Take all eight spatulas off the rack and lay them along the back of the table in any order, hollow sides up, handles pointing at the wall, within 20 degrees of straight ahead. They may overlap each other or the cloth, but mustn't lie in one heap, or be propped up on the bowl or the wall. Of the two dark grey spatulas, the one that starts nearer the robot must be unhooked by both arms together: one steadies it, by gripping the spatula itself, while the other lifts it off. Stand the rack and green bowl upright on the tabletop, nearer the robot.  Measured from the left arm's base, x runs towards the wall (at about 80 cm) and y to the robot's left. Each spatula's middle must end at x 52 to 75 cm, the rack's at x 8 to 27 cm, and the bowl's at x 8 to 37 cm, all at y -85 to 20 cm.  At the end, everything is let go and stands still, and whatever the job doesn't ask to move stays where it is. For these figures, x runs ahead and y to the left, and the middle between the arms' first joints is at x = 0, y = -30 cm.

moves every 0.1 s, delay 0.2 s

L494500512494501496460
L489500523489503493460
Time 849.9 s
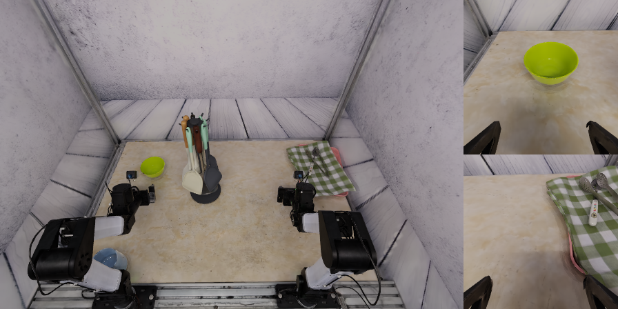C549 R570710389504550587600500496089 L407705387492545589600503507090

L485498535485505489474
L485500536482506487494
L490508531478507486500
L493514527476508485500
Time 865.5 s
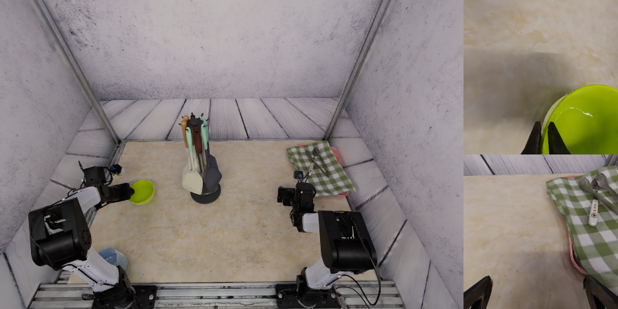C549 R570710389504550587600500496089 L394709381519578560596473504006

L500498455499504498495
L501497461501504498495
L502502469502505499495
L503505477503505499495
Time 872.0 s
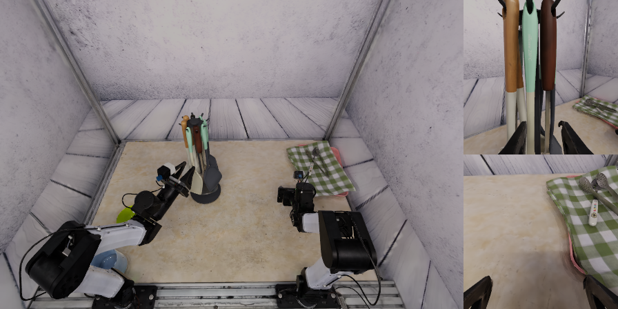C549 R570710389504550587600500496089 L466656378551473582585499447034

hold
hold
L501502501
hold
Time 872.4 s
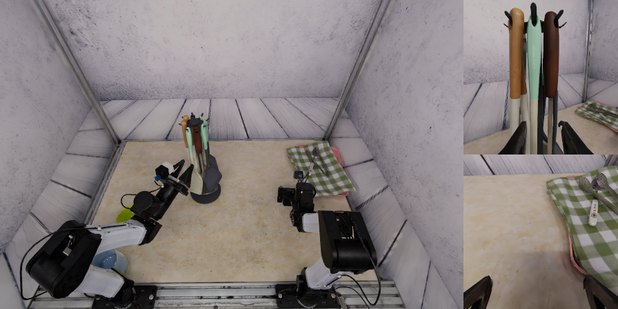C549 R570710389504550587600500496089 L466655378549471583586499449034

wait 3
L500505510500500501494
L500508517501499502494
L500510521
L499505513
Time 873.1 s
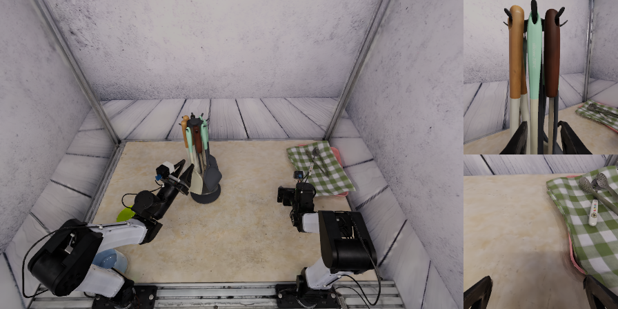C549 R570710389504550587600500496089 L466656381548472583586499450029

L502496509503501501500
L505491506503501500500
L505492507503501500500
L505497507
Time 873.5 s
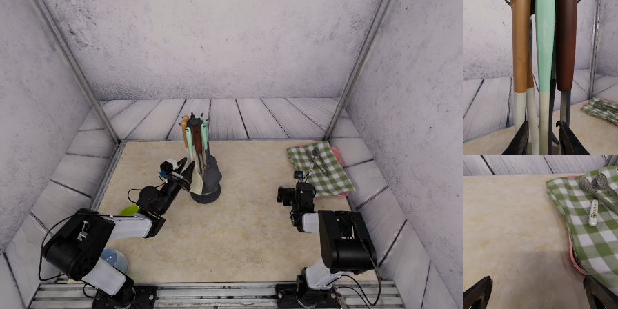C549 R570710389504550587600500496089 L466657386547472584587501451029

L505500507
L505499507
L505498507
L504500505
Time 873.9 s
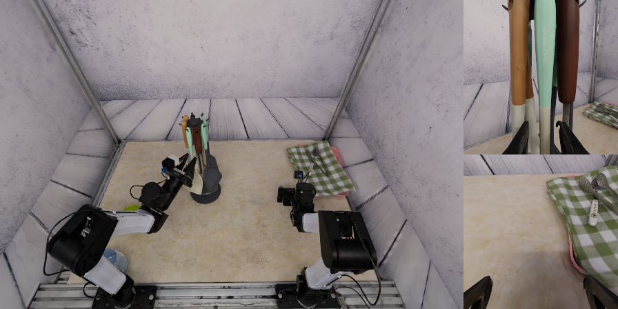C549 R570710389504550587600500496089 L468656388547471583587501451029

L503503503
L502505502
L502506501
L502505501
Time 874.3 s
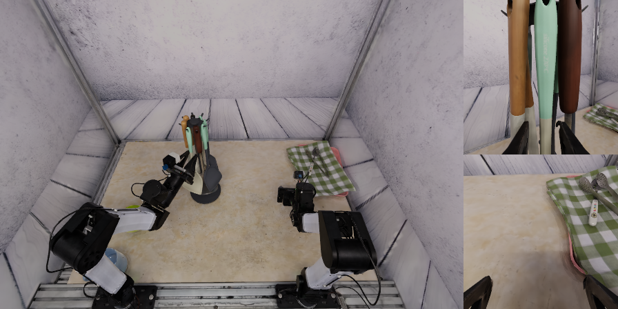C549 R570710389504550587600500496089 L468655390547470583587501451029

L502504500
L501503500
L501502500
hold
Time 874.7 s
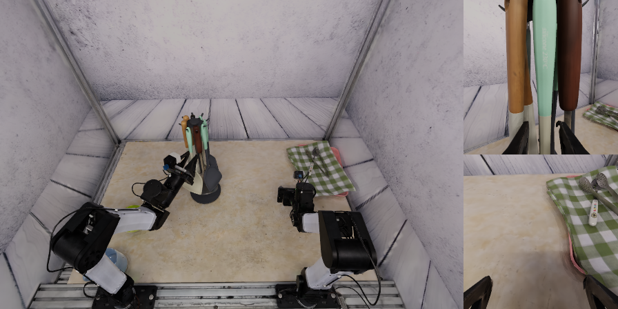C549 R570710389504550587600500496089 L469656390548471583587501451029

hold
hold
L500500500500500500471
L500500500500500500471
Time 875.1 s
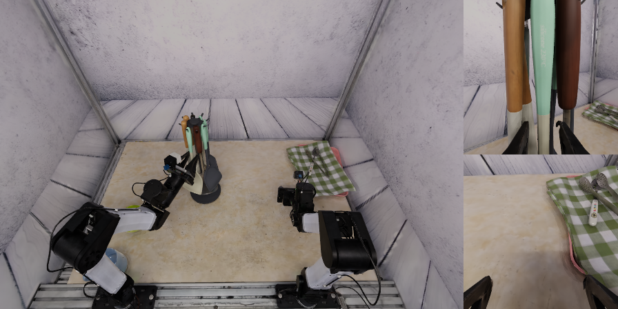C549 R570710389504550587600500496089 L469656390548471583587502450029

L499500500500500500489
L500500500500500500490
L500500500500500500490
L500500500500500500490
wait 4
L497498495495500503490
L494496490491500505490
L491495485485500508490
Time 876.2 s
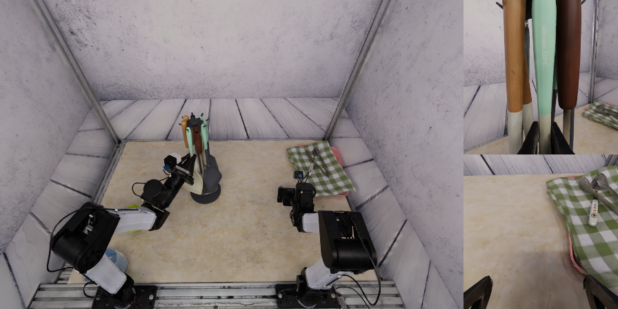C549 R570710389504550587600500496089 L469656390548472583587502450011

L488495480483500510490
L488498480483500510490
L489501482484500510490
L491501485488500507490
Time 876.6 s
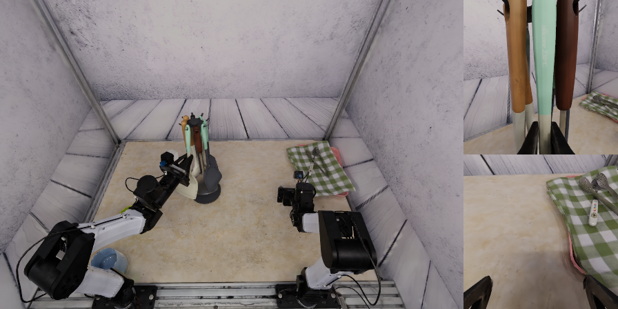C549 R570710389504550587600500496089 L466653384550488586587502450011

L492498487493500504490
L492495487497500502490
L492489487
L491485486
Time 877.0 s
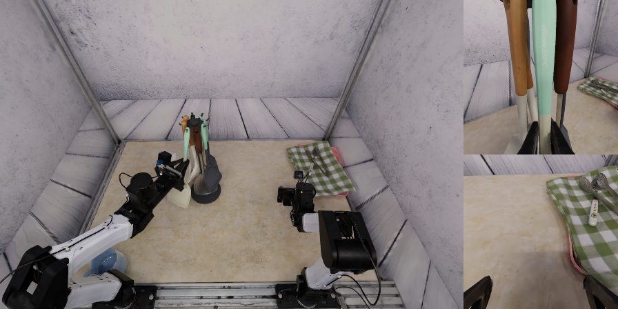C549 R570710389504550587600500496089 L464655380550501586586501449011

L491485486
L492486487503500499490
L493486487503500498490
L493488487503500498490
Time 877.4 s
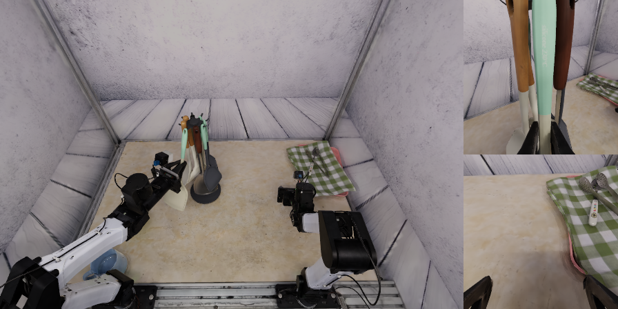C549 R570710389504550587600500496089 L462653378550502586586501449011

L493489488503500499490
L494492489
L495494492
L496495494
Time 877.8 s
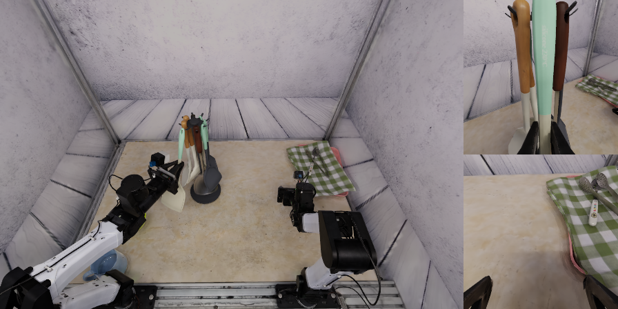C549 R570710389504550587600500496089 L460650375551501586586502449011

L497495495
L497494495
L497494495503499498490
L497493496503499498490
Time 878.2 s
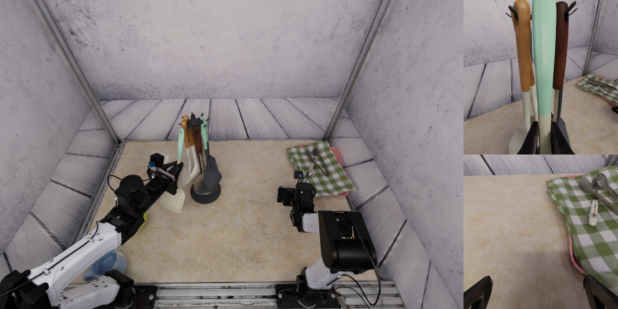C549 R570710389504550587600500496089 L460651375551502586586502449011

L498494497
L499494499
L500495500
L500496500
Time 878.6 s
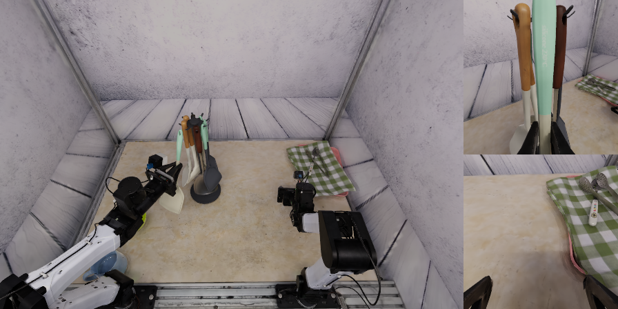C549 R570710389504550587600500496089 L459650373551500586586502449011

hold
hold
hold
hold
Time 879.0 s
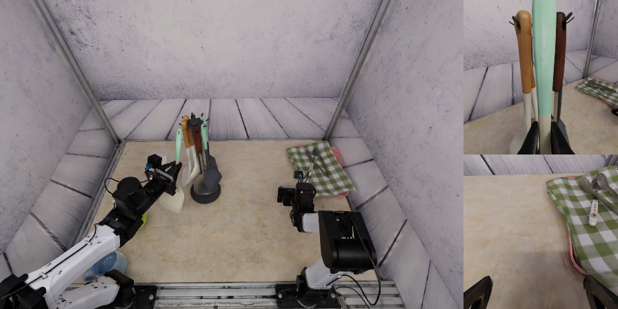C549 R570710389504550587600500496089 L459649373550499586586502450011

hold
L487502508499500500506
L475502516
L465503522498500500500
L479503515498502500500
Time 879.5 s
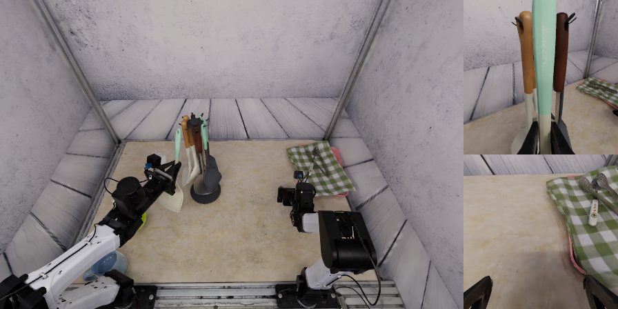C549 R570710389504550587600500496089 L455649376548499588588502452011

L486506514495503501500
L485506516493503501500
L477509523491501502500
L481508518492500501500
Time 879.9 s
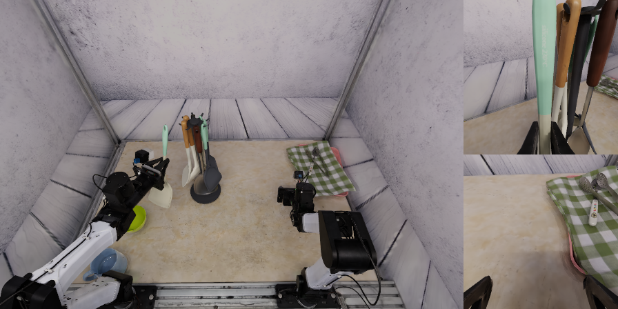C549 R570710389504550587600500496089 L446652381545502589589501455011

L484512517490500502500
L483515518489499502500
L476517524487498503500
L481515518489498503500
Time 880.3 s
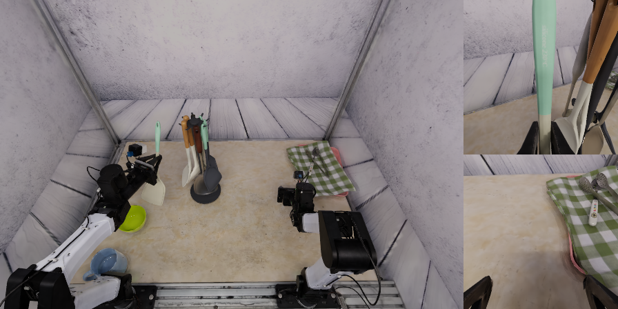C549 R570710389504550587600500496089 L437655387541510591591498459011

L481517518488498503500
L480518519488498503500
L473520524486497504500
L479517518489498503500
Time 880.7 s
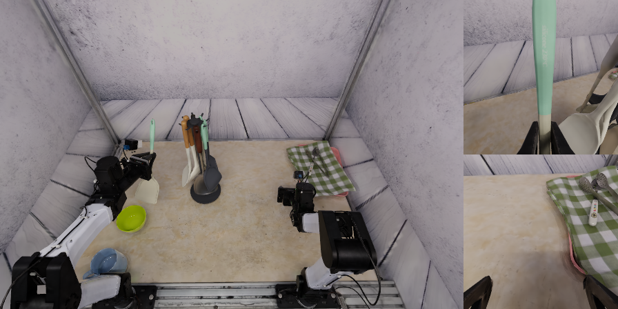C549 R570710389504550587600500496089 L429659394535520591593496465011

L481518516488498503500
L480519518487498503500
L472521524486496503500
L478518517489497502500
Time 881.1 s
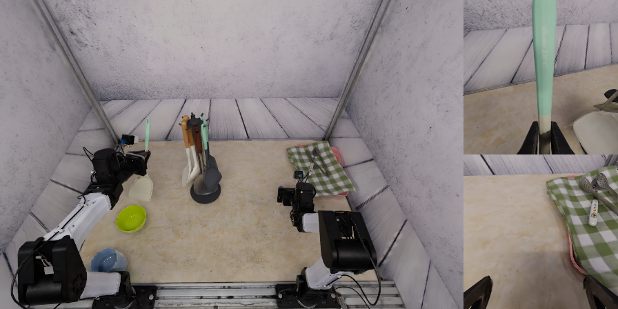C549 R570710389504550587600500496089 L421664400529531591596495471011

L478521515488497502500
L477521517487497503500
L469521524486495504500
L476518517488496503500
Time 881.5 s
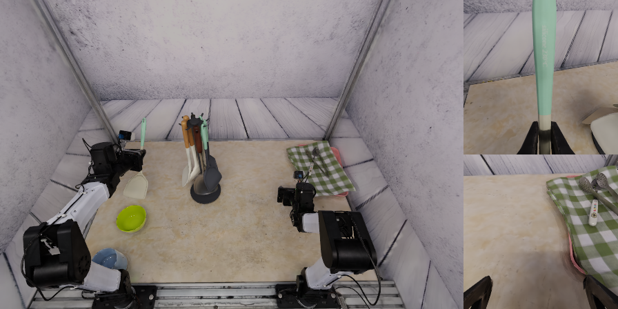C549 R570710389504550587600500496089 L413669406524540588597494476011

L477522515487496503500
L476524516486496503500
L469526523485495503500
L475523516488496502500
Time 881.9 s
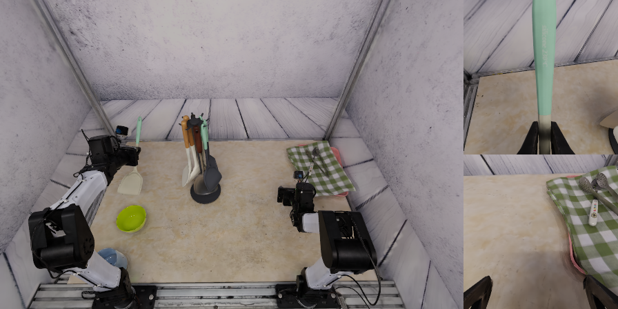C549 R570710389504550587600500496089 L405672413518549585598495482011

L476525514487496502500
L476526515486496502500
L471526523486495502500
L477523515488496502500
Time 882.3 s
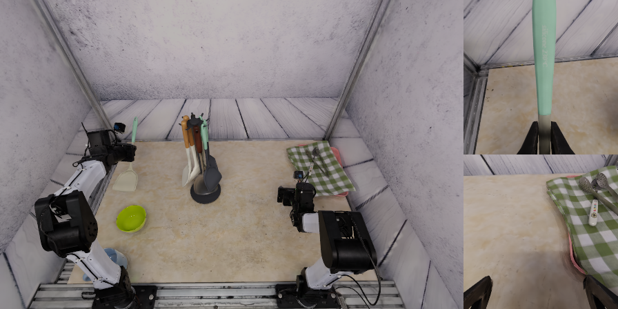C549 R570710389504550587600500496089 L397677419512557581599496488011

L478527512487496501500
L478529514487497501500
L473529523487496502500
L478527514489497501500
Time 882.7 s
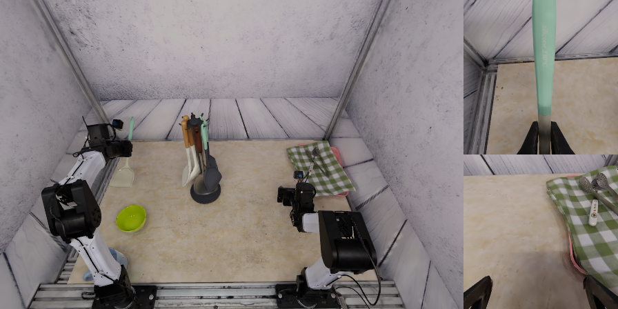C549 R570710389504550587600500496089 L390682426507564577600497494011

L480531512488498501500
L481532514488498500500
L477532523489498501500
L478541522489498500500
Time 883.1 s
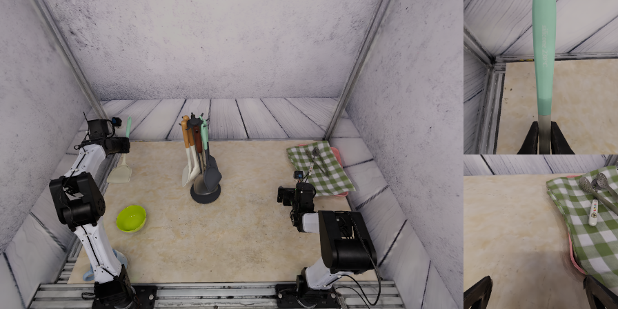C549 R570710389504550587600500496089 L382687434502568573600499498011

L481549516489498499500
L487546509489499499500
L492548505491500499500
L495548504493500499500
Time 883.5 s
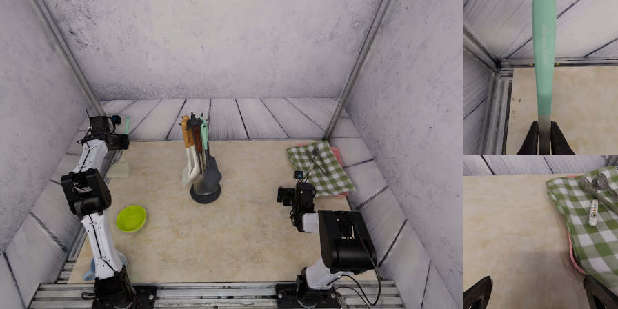C549 R570710389504550587600500496089 L376697443499572570600500501011

L497537502495500499500
L498539503496500500500
L499540502496501499500
L500542502496501499500
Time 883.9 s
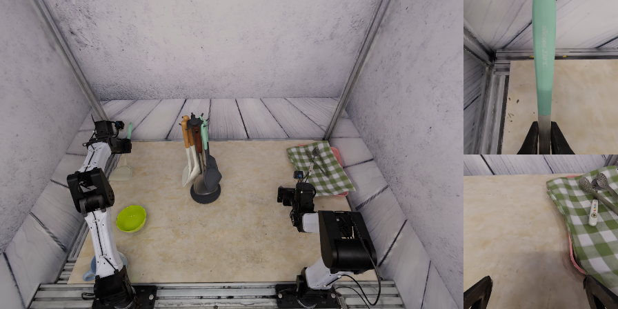C549 R570710389504550587600500496089 L375705445499574567600500502011

L501538500495501499500
L502537498495501499500
L502534498496501499500
L501532498496501499500
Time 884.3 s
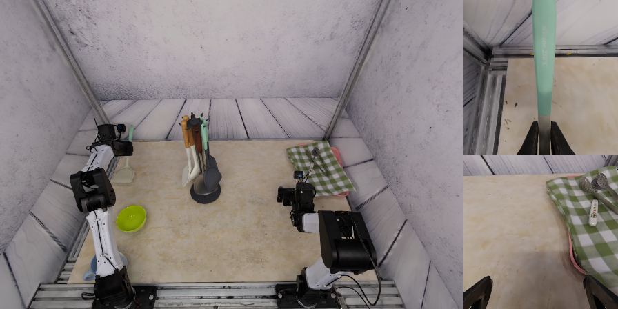C549 R570710389504550587600500496089 L374711446498574567600500502011

L501532498496501499500
L502532498495501498500
L502532497495501498500
L502532497495501498500
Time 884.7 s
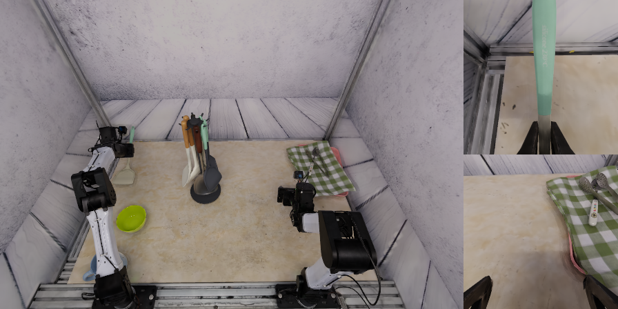C549 R570710389504550587600500496089 L374714447498573568600501502011

L502531497495501498500
L502531497495501498500
L502530497495501498500
L503530496495501498500
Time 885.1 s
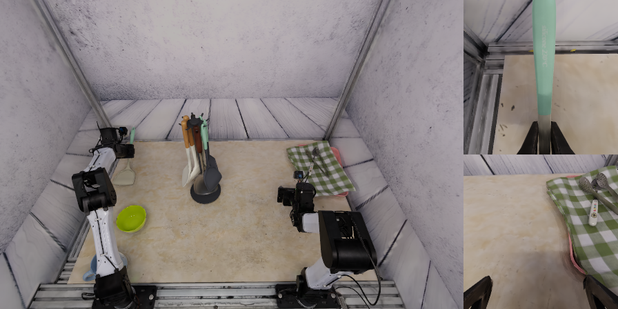C549 R570710389504550587600500496089 L374715447498573568600501502011

L503530496495501498500
L503530496495501498500
L502530495494501498500
L502529494494501498500
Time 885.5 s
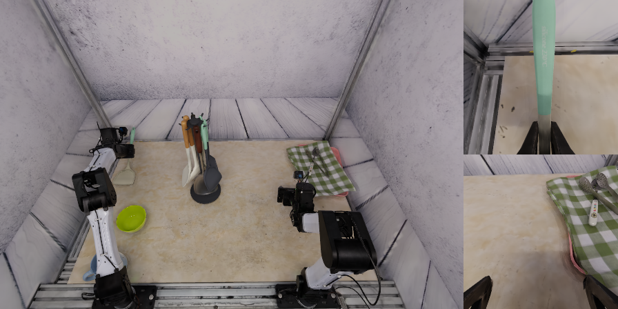C549 R570710389504550587600500496089 L374715447498573569600501502011

L503525493494501498500
L504520491494500498500
L504512491494500499500
L502506492495500499500
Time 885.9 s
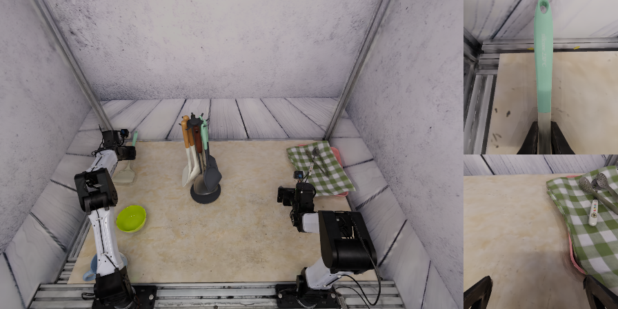C549 R570710389504550587600500496089 L374721448499573568600500501011

L501503494497500499500
L500500497
L500497500
L500496501
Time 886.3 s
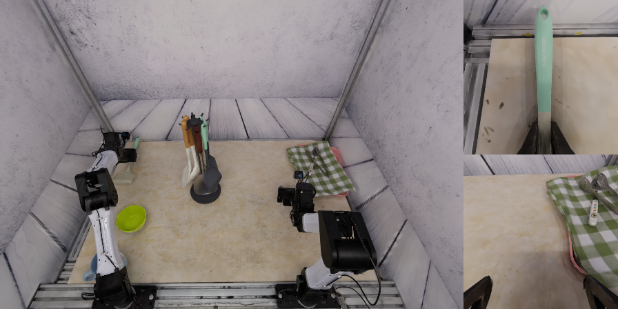C549 R570710389504550587600500496089 L375723446500576565600499501011

L500495501
L500495501
L500495502
L499495501
L499495501
L500495501
L500495502
